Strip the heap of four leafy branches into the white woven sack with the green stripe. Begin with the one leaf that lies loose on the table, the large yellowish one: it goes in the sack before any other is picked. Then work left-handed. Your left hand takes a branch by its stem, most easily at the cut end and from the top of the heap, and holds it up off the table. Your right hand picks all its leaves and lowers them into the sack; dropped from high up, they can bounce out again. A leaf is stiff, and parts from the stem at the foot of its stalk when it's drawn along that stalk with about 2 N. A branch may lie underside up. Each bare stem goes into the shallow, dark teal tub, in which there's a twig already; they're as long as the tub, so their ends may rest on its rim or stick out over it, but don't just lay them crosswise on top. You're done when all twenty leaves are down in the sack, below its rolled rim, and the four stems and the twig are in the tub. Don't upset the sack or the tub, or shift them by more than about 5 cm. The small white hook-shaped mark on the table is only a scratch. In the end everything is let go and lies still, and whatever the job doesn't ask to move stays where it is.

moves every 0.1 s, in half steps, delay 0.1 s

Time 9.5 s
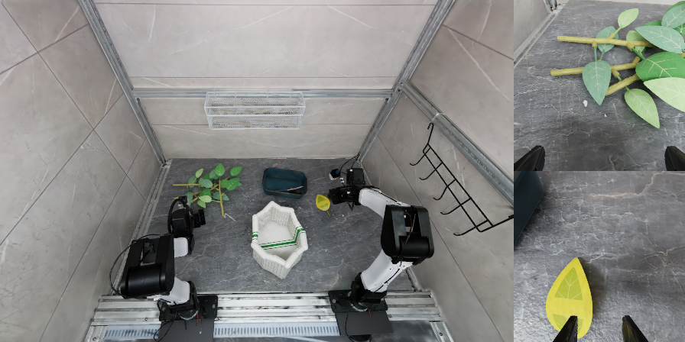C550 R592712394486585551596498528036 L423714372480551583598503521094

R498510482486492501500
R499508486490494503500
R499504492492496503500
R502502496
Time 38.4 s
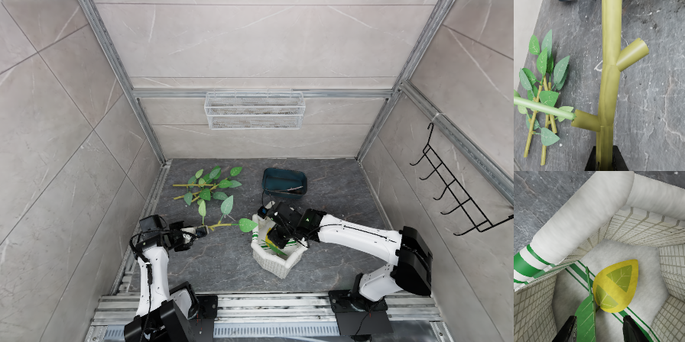C550 R515697337464589527562501578037 L441697342543566561525556421009

R491450489486510541500
R486448477484510546500
R481454470482508546500
R479458468480510546500
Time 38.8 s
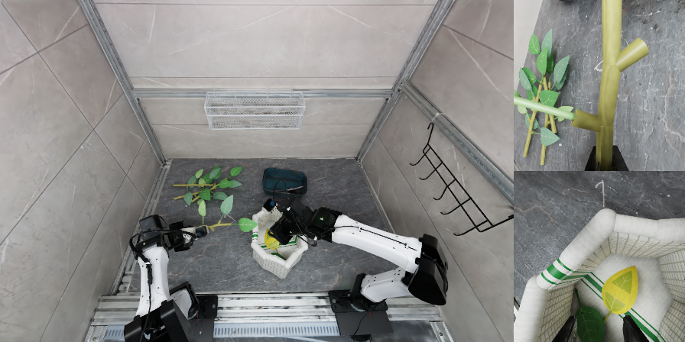C550 R514685335447580528564517575037 L441697342543566561526556421009

R475456470478510548500
R469454471478510550500
R467454473480508548500
R472470480483506536500
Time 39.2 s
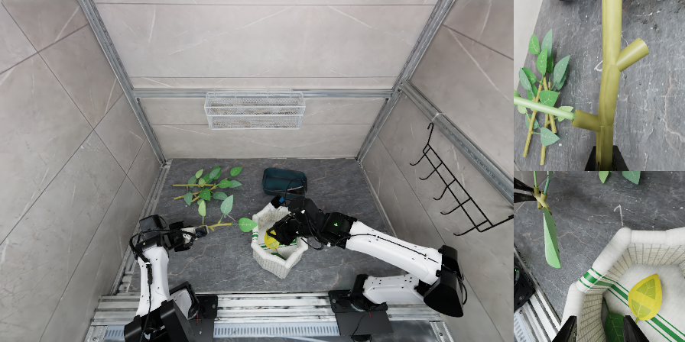C550 R512677332433569528563534569037 L441697342543566561526556421009

R471474485485504533500
R471480487485504531500
R471482489487502529500
R475484490488502525500
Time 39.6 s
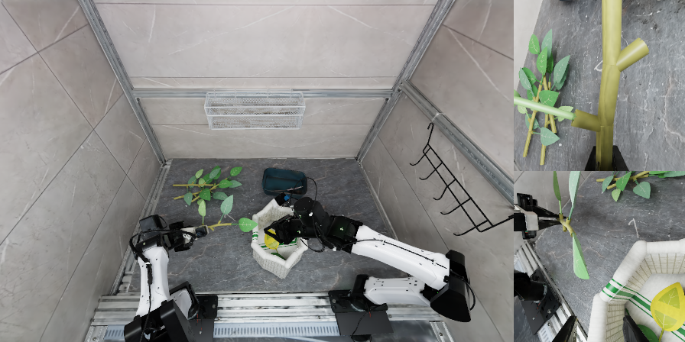C550 R509672331424559528560548564037 L441697342543566561526556421009

R475486494490500523500
R476492496492500519500
R476496500492500519500
R474498500492498519500
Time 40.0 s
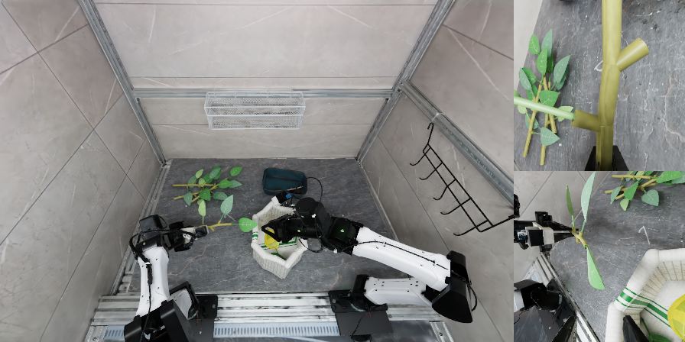C550 R507668331419551529557556560037 L441697342543566561526556421009

R474502500491498517500
R478504500493498515500
R482510500493498511500
R486516499494496505500
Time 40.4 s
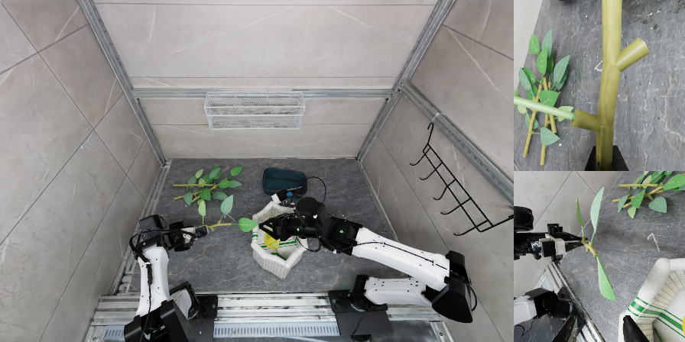C550 R505665332416545529553561558037 L441697342543566561526556421009

R488520497496494502500
R488520497496494500500
R490520497496494500500
R492520497
